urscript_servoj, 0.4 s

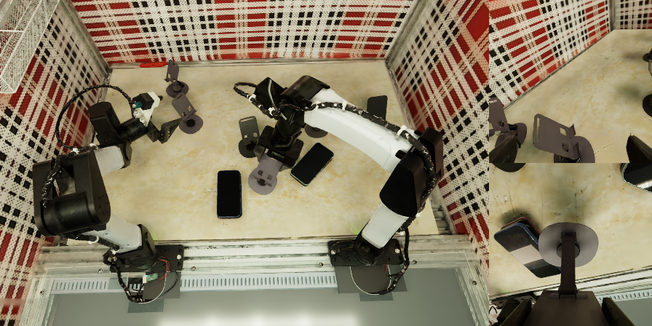R joints 44 99 91 -78 -13 70, 210 -46 167, -10 21 -97, -43 -89 -15, 58. L joints 13 88 36 34 57 30, 390 246 173, 68 -71 -17, -73 -64 -24, 90. Camera -143 24 829, 47 0 -88, -2 -100 -2
servoj([0.7733, 1.7288, 1.5969, -1.3686, -0.2222, 1.2163]) # right
rq_move(97) # right
servoj([0.2200, 1.5400, 0.6332, 0.5897, 0.9968, 0.5166]) # left
rq_move(11) # left

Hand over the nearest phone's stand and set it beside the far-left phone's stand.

servoj([0.7912, 1.9671, 1.8887, -1.0948, -0.2134, 1.5640]) # right
rq_move(208) # right
servoj([-0.0067, 1.0016, 0.3479, 0.3515, 0.7527, 0.6766]) # left
rq_move(10) # left
